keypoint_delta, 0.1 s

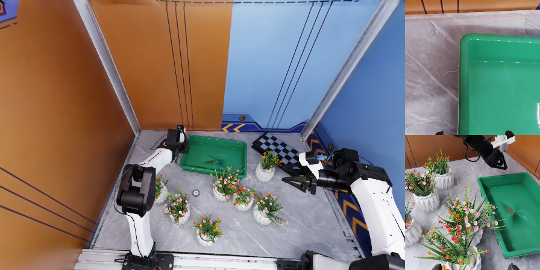R 302 548 315, -87 35 36, 38 1 92, 50. L -113 732 608, 22 68 70, 97 -12 -19, 45. Camera 852, -1 73 68, 100 1 0

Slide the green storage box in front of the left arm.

R500500500502500504498500496 L501503503502499501492499501
